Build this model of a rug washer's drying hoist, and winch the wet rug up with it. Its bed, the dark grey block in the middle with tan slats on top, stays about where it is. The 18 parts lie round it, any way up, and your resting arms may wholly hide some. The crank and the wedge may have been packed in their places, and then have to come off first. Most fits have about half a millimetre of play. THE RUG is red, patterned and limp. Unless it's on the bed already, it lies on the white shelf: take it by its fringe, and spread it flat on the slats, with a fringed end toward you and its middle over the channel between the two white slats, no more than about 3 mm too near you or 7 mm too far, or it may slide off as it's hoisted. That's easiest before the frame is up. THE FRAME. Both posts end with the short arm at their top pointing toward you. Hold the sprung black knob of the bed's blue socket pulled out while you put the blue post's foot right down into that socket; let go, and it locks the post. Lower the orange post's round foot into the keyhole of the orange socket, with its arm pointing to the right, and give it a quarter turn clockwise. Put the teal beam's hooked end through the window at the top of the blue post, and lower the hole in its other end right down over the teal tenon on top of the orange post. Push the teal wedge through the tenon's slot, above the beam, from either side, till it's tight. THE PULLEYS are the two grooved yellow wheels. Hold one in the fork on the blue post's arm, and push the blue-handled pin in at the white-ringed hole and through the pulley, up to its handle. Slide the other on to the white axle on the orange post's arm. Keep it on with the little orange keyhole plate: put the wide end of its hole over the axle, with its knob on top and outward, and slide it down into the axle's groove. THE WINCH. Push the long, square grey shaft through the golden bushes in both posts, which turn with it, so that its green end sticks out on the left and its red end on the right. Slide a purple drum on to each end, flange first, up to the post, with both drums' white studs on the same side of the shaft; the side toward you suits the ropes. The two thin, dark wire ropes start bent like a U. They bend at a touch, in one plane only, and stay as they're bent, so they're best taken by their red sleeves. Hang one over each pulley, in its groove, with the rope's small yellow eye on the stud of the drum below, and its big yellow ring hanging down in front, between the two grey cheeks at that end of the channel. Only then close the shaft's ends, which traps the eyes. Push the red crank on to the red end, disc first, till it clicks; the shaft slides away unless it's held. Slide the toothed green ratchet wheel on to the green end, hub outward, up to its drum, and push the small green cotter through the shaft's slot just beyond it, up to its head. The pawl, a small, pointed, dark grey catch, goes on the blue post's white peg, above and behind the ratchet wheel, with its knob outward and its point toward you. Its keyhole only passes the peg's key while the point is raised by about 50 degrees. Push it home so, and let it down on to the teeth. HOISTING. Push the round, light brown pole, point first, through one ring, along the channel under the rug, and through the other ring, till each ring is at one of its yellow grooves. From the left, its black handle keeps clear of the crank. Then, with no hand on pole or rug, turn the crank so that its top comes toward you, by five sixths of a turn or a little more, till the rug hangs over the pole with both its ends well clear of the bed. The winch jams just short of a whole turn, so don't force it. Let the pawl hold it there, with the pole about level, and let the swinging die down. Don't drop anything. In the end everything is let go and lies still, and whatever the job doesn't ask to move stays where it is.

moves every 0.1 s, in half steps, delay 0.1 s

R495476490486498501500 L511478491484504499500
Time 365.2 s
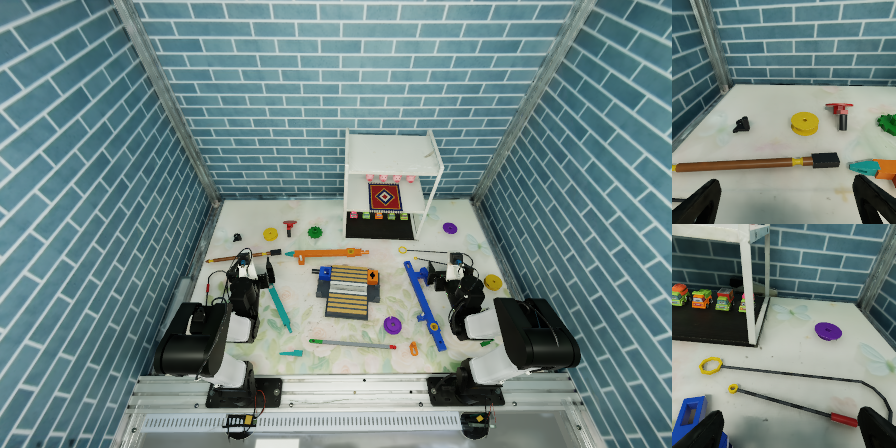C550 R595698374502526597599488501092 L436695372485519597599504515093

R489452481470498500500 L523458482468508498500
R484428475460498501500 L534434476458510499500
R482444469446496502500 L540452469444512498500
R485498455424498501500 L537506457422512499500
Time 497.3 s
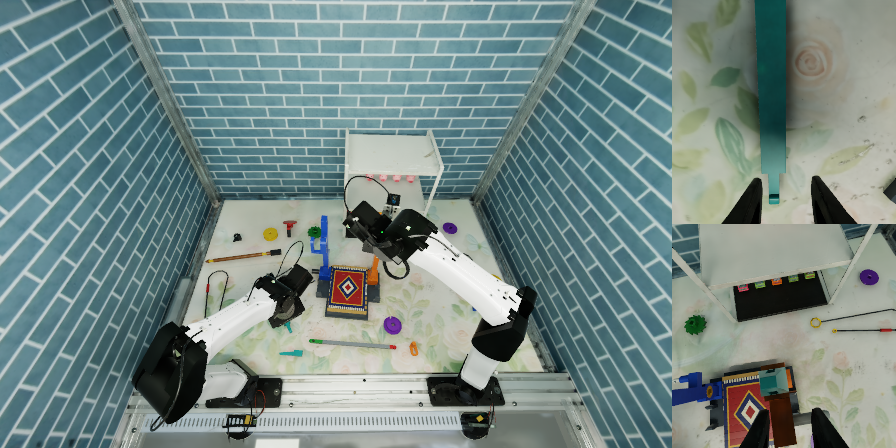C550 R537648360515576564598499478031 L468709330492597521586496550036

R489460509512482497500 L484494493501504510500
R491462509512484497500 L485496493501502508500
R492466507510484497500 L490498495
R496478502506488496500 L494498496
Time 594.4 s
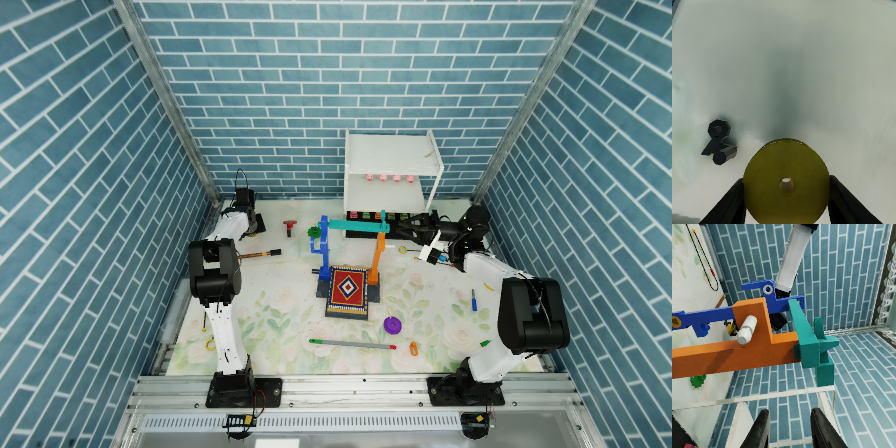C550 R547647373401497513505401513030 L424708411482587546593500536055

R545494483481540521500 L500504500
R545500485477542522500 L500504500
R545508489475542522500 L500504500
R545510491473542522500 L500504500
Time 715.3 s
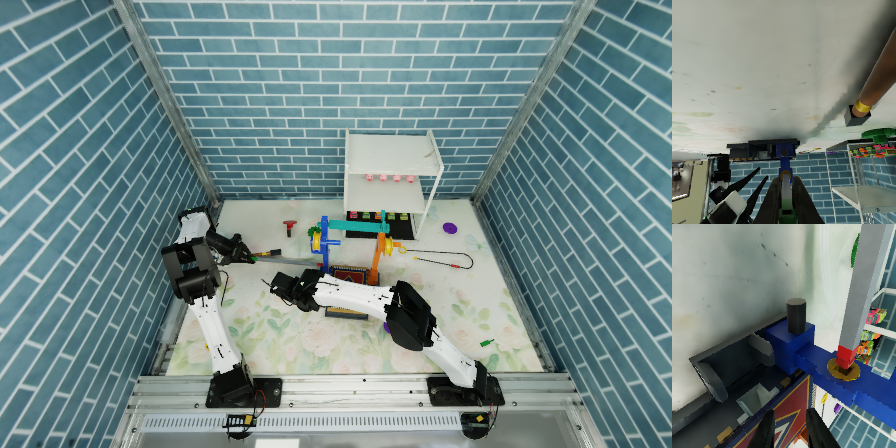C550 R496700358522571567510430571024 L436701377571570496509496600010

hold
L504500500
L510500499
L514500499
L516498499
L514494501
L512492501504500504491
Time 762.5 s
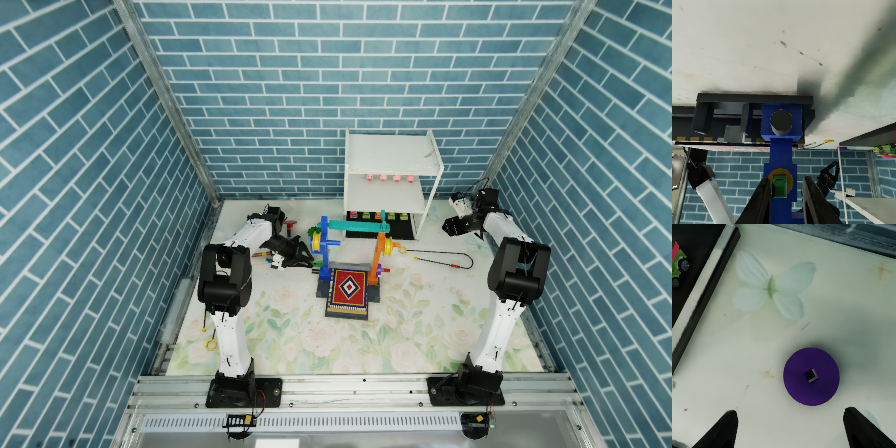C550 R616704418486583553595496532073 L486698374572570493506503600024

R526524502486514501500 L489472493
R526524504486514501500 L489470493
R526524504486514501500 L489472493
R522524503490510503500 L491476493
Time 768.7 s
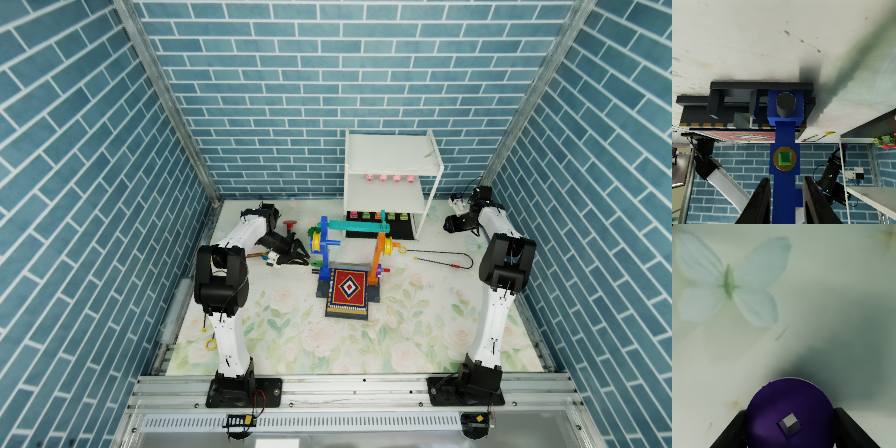C550 R619714424489589545597501523057 L483693373573568493508502600024

R503454508508500497490
R502468506506500498490
R502488502
R500504500
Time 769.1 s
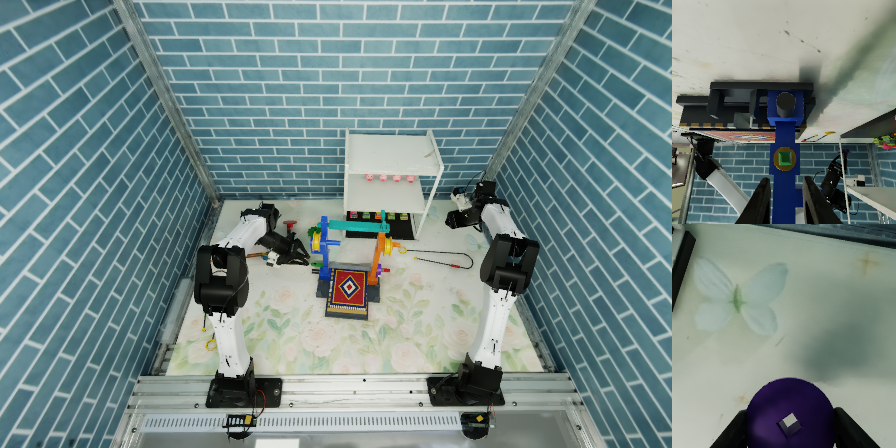C550 R620707425489587548597499523057 L483693373573568493508502600024

R500512498
R500512498
R502510500
R502510500
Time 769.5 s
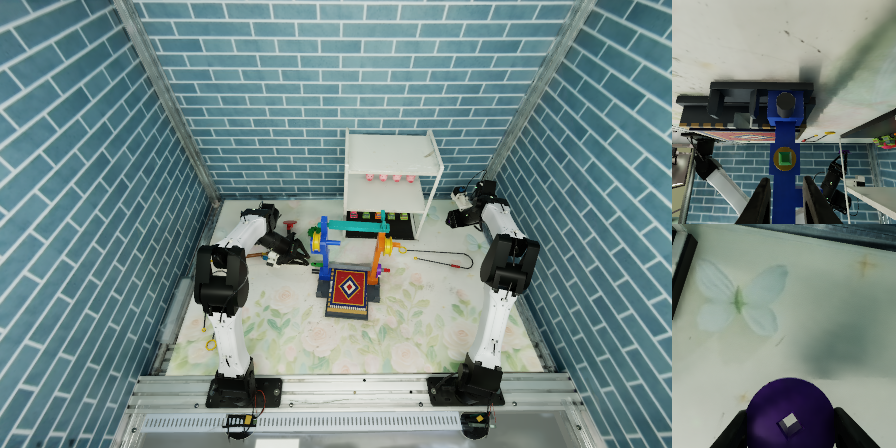C550 R620707425489587548597499523057 L483693373573568493508502600024

R500510500
R500510500
R502510500
R502510500
R502510500
R500510500
R500510500
R500508500
R502510500
R502508500
R481504479501502508490
R459496459505506516490
R440486438507508522490
R445450460515506519490
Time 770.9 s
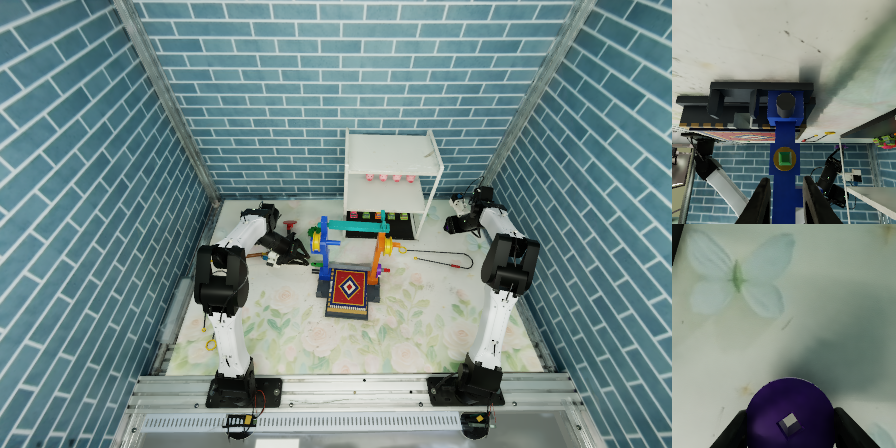C550 R617714418487589543598504521057 L483693373573568493508502600024

R441418480525506518490
R439416482530508522490
R431434459524510526490
R442448466518508523490
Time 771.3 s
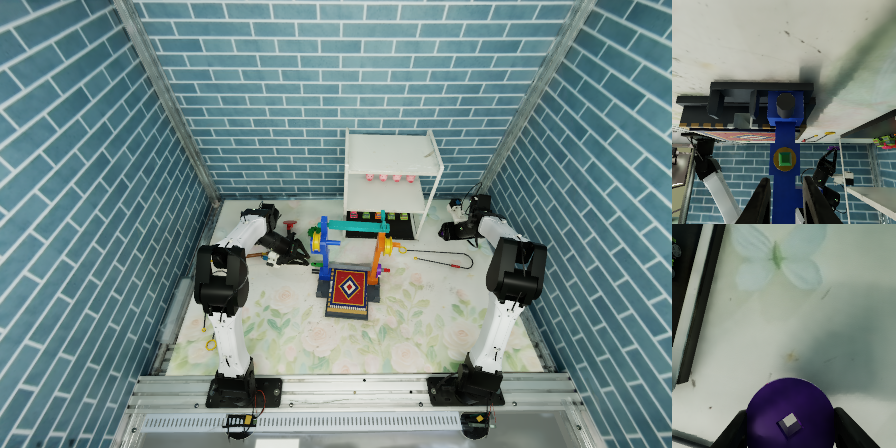C550 R609710410482586548598511517057 L483693373573568493508502600024

R442448470520508523490
R438446468520508525490
R429446451520510527490
R442446466518508523490
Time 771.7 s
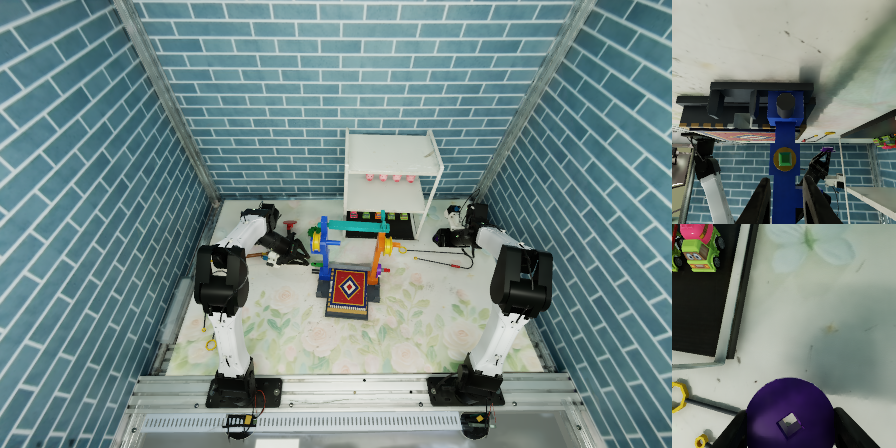C550 R601708402477583551597520512057 L483693373573568493508502600024

R442444468520508525490
R442446466522508525490
R430452447518510529490
R441452462518506523490
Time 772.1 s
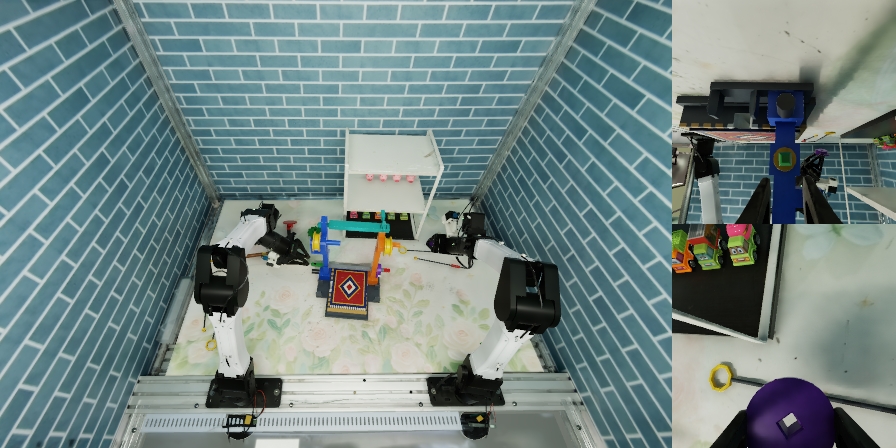C550 R592706394472578556595529508057 L483693373573568493508502600024

R442448466520508525490
R443450464520510525490
R432456446518510529490
R445456462516508523490
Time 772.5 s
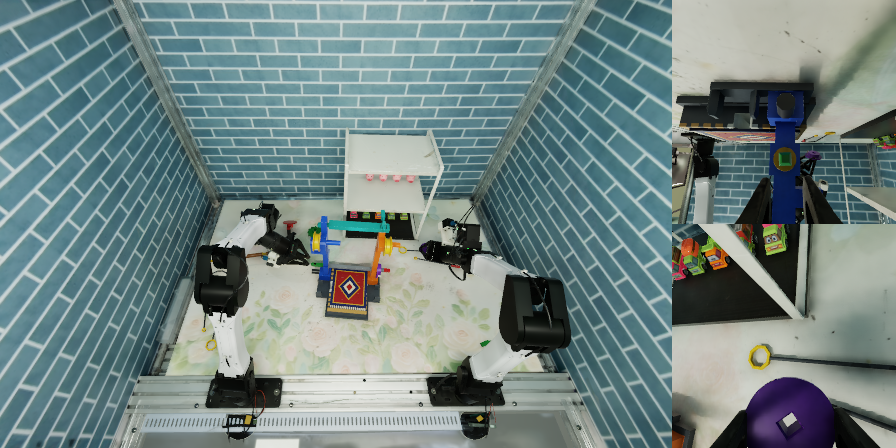C550 R583703386467572560592538506057 L483693373573568493508502600024

R448454465518508523490
R447454461518510525490
R438458446518512527490
R453462459516512523490
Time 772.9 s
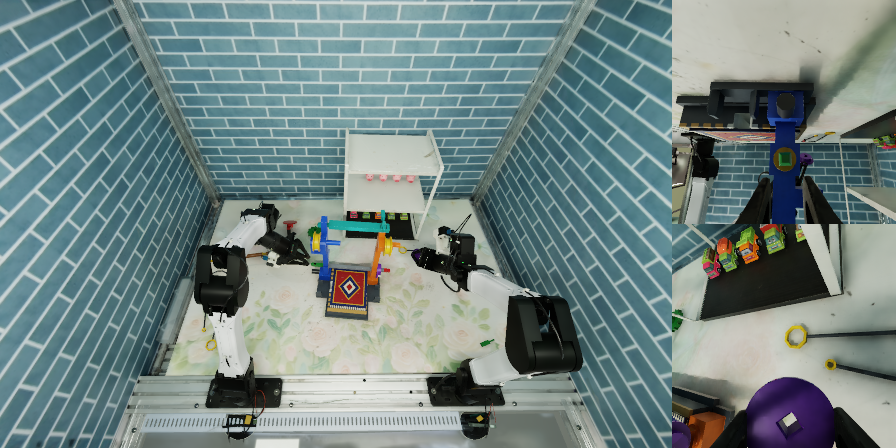C550 R573700378461566564588547505057 L483693373573568493508502600024

R458458465518514523490
R455458463518516523490
R446460449518516525490
R459462463515514521490
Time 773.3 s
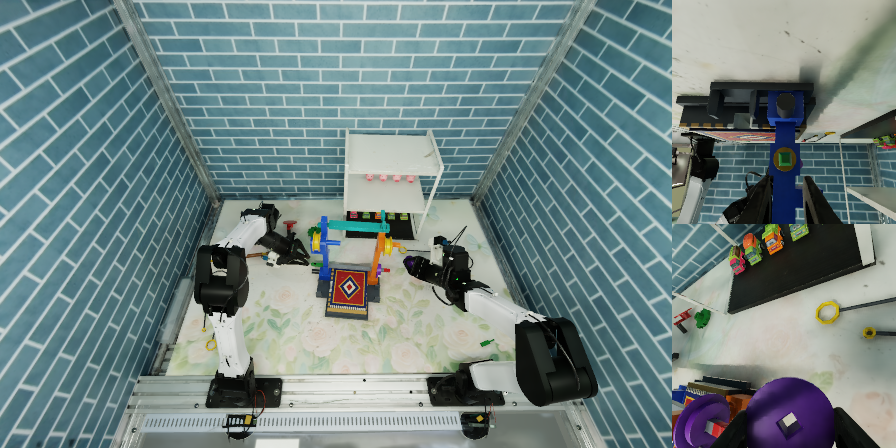C550 R564698369457560567583556504057 L483693373573568493508502600024

R462462468514516523490
R458464467514518525490
R445466454512516529490
R464468466512516523490
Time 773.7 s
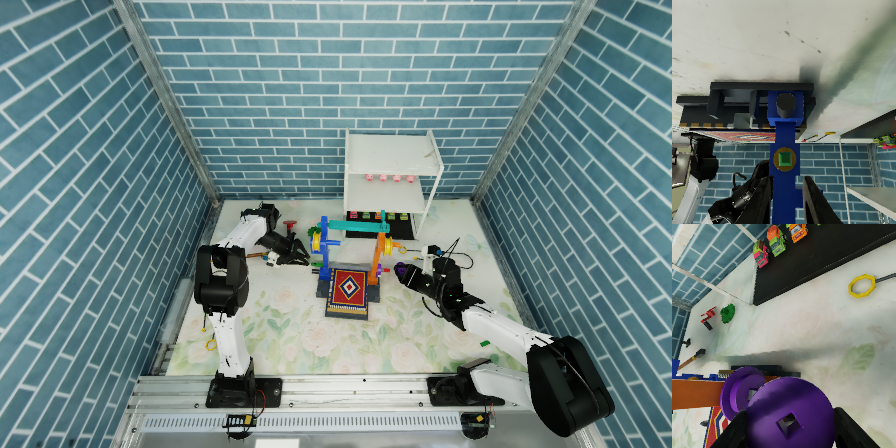C550 R554695361453554570577563503057 L483693373573568493508502600024

R464468476510518525490
R456468477508518528490
R440470468504516532490
R460472479506516526490
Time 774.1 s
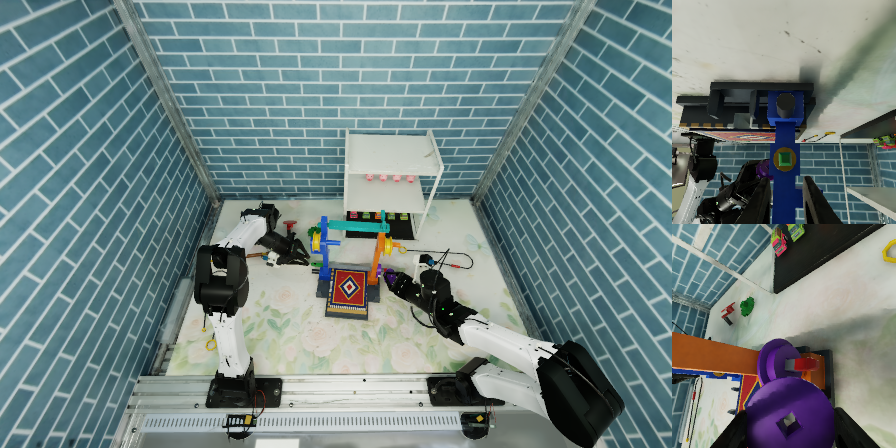C550 R544694355450549571571571502057 L483693373573568493508502600024

R463472488502518528490 L503492478502502494500
R455478489498516528490 L505484458503506486500
R437482482496512530490 L508472441507508480500
R449474489500512528490 L511452461515506479500
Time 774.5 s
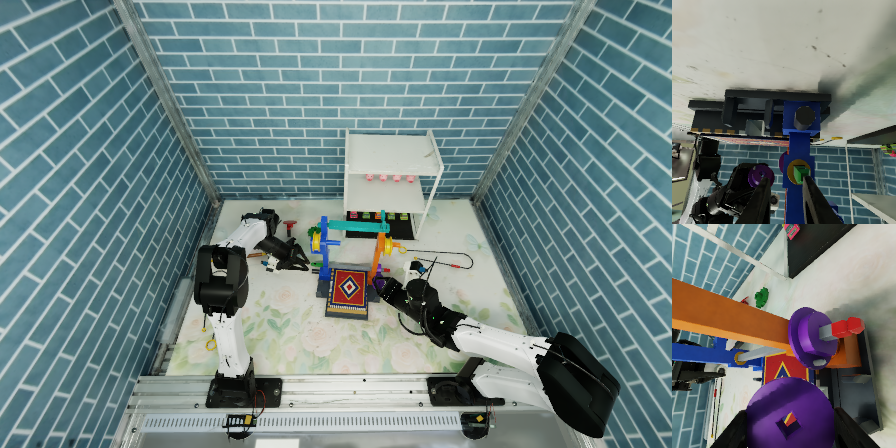C550 R534694349447546571564577497057 L483697368573567488509507599024

R446460500500514532490 L514440465520506475540
R436450502500514536490 L516440463520508473540
R418452496497510538490 L517446449516508471529
R436456498498508534490 L515450461514506475509
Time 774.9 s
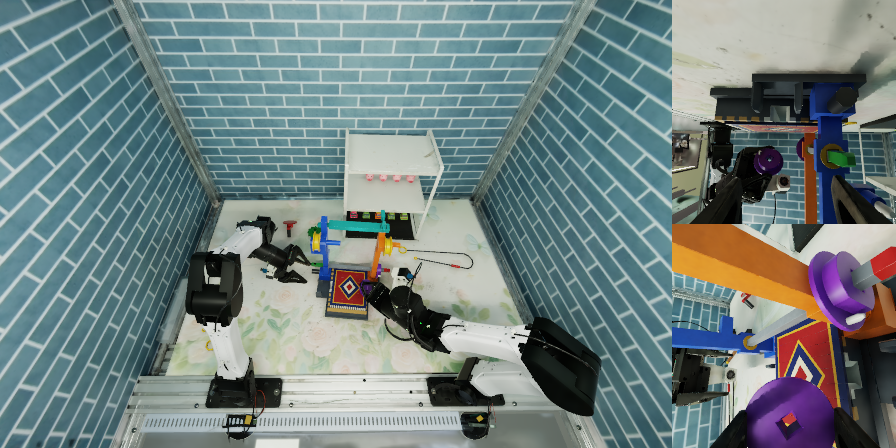C550 R524695346444545569557582492057 L484693361579560488513503599066

R440458498496510534490 L517448459514508475505
R434458496496510536490 L519448457516508473500
R419460491495508538490 L519448449514508471500
R433462494496506534490 L517452455512506473500
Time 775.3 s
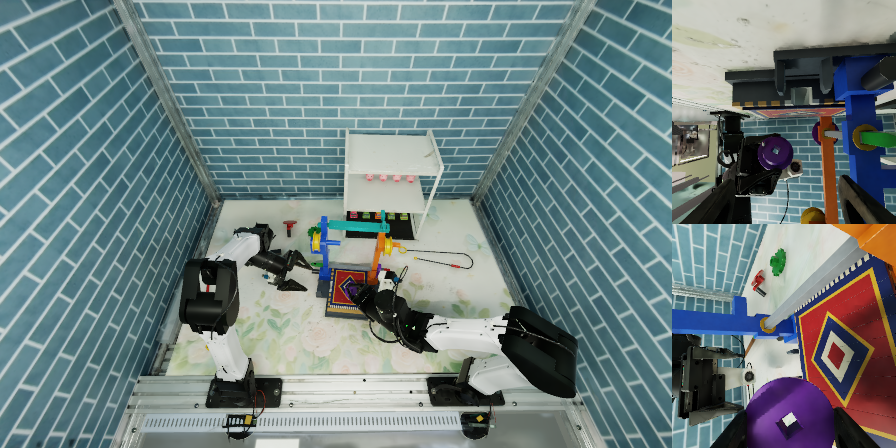C550 R512694343439543567547587487057 L485689353584553487516498599072

R448460499496508532490 L520452465512506475500
R456458499498508530490 L520456471511506477500
R456460499498508528490 L520458473509504479500
R460464499500506524490 L520460475509504481500
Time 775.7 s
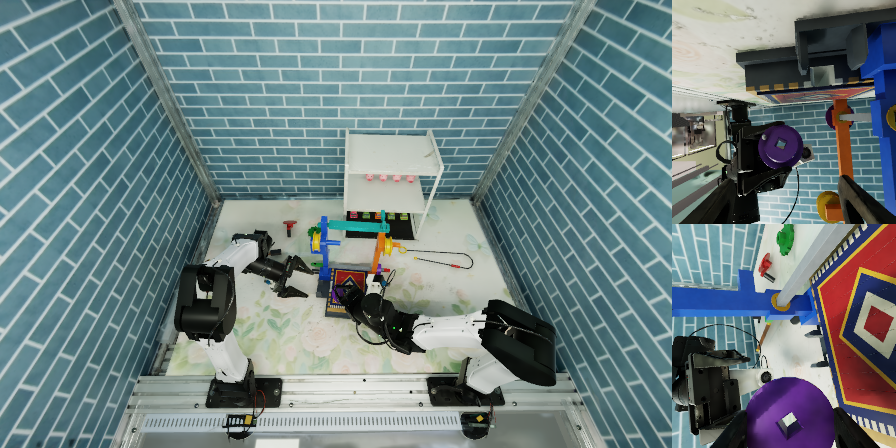C550 R503693341435539565537591482057 L487686348588546486518494598072

R468466500499506522490 L518462477509504483500
R474468502501506518490 L519464481509504485500
R478468501501506518490 L517466483509504485500
R480470501501506516490 L517468485507504487500
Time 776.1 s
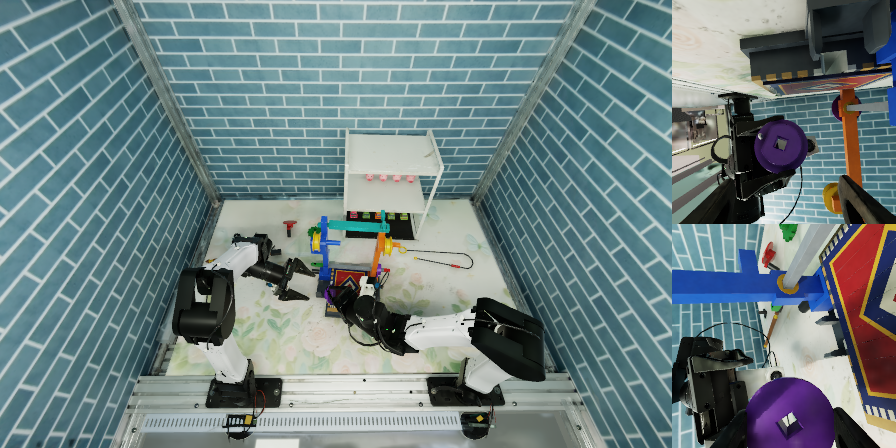C550 R497692340433537565532593480057 L488685345590542486519492598072

R480470501501504516490 L517468485509504487500
R480470501503504516490 L517468485507504487500
R484470503503504514490 L513470485507502487500
R488472503503504512490 L511470491507502489500
